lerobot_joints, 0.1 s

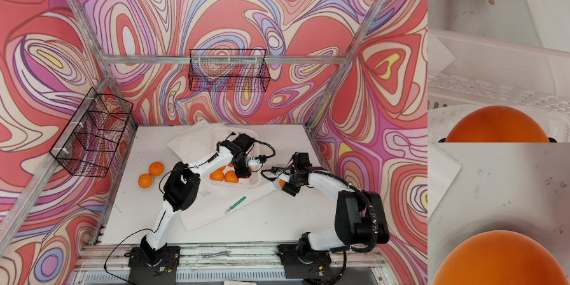R joints 0 86 45 -31 2 -61, 304 -317 38, 32 -4 -95, 81 -50 30, 80. L joints -46 129 112 -51 13 40, 348 -98 90, 11 -43 -90, -99 -7 -9, 63. Camera -119 65 881, 63 -1 -77, -1 -100 0
{"right_j1.pos": -0.3, "right_j2.pos": 86.0, "right_j3.pos": 45.2, "right_j4.pos": -30.9, "right_j5.pos": 2.3, "right_j6.pos": -61.1, "right_grip.pos": 86, "left_j1.pos": -46.1, "left_j2.pos": 129.4, "left_j3.pos": 112.3, "left_j4.pos": -50.7, "left_j5.pos": 13.1, "left_j6.pos": 40.0, "left_grip.pos": 68}

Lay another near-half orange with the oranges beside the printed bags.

{"right_j1.pos": -0.3, "right_j2.pos": 86.0, "right_j3.pos": 45.2, "right_j4.pos": -30.9, "right_j5.pos": 2.3, "right_j6.pos": -61.1, "right_grip.pos": 87, "left_j1.pos": -46.3, "left_j2.pos": 119.7, "left_j3.pos": 115.9, "left_j4.pos": -55.9, "left_j5.pos": 11.8, "left_j6.pos": 37.8, "left_grip.pos": 60}
